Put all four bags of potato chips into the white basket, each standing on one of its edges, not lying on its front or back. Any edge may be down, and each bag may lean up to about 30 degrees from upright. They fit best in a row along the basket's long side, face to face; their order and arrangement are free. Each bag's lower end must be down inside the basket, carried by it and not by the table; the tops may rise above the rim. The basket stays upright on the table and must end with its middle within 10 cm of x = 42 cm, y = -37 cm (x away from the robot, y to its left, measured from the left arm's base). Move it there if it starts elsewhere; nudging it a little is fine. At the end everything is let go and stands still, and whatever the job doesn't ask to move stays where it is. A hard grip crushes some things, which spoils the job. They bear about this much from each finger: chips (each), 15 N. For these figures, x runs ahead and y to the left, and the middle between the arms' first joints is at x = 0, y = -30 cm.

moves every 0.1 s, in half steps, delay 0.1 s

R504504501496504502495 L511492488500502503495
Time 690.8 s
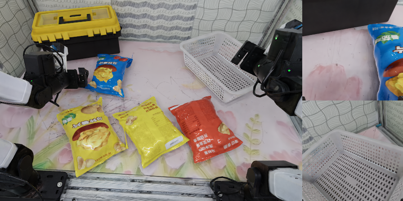C550 R584582364525535590590527464093 L433615380507547588600494495094

R508508500492510506495 L523482475500502506495
R514514500486518509494 L540472458499504510495
R523510499485524510494 L548464446499504513500
R524502501486528512494 L546468439496502516500
R524504498485530513494 L540484431492500517500
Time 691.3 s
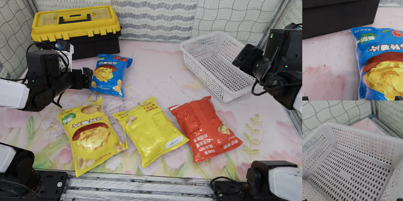C550 R586586364530544585586527456084 L441609375511545589599498489087

R523508496482532513494 L536496427489498520500
R524510495482532513494 L532502425489498520500
R518506495486524509494 L511508447489494517500
R518508492487524507494 L508508447492494517500
R520508491486526509494 L517506441493496519500
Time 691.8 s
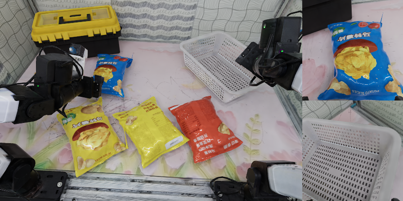C550 R589589364538556574576527441074 L453605363513547587598507482087

R522510494483530509494 L533496430498500520500
R518504495489524506494 L518494451499496516500
R518506492487526507494 L510494454502494516500
R521508489485528508494 L513490452502494516500
R524508492483530509494 L529484437505502515500
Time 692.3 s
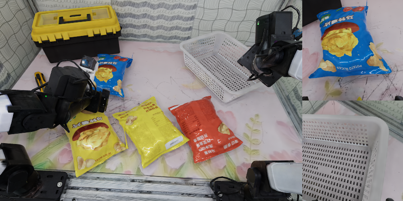C550 R591593364543565563566525429064 L460607351512551585595518475087

R520506491487524505494 L516482457506498511500
R521508487486526503494 L509484459507496513500
R524508487485528505494 L513486452508498515500
R527510489483532506494 L529486437506506517500
R524506489486526503494 L516490457506502514500
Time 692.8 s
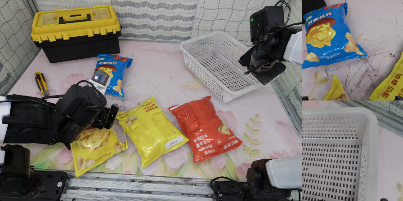C550 R593596364546573551555521419053 L469606338517551584590527466087

R519504485487522502494 L509494459508500515500
R517500485489518500495 L514496453509504517500
R519498488490518499500 L531492435510512518500
R518498490493516499500 L517490458510506512500
R517496491494512497500 L513490460512504514500
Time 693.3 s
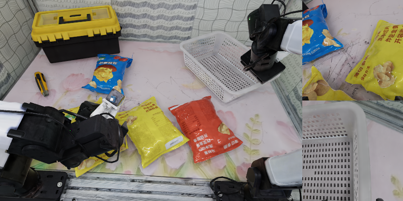C550 R594598363547578541546518413046 L477607325522552583582536456087

R513492493496508496500 L516492457512508517500
R513490495498508496500 L529492443512514519500
R511490497500506494500 L532492440512518519500
R511490497500506494500 L531492441513518521500
R510492498498504496500 L528492447515518519500
